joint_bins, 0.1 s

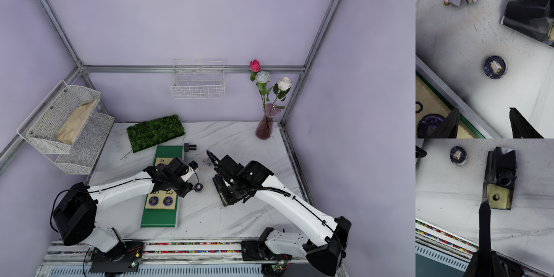R joints 46 68 70 -80 6 19, 161 -159 200, 21 8 -98, 45 -89 3, 13. L joints -46 90 58 -32 -1 0, 255 37 93, 32 -32 -89, -72 -69 -1, 57. Camera -126 -59 897, 63 -1 -77, -1 -100 0

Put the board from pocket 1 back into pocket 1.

130 124 125 126 131 139 0 126 142 141 124 128 128 156
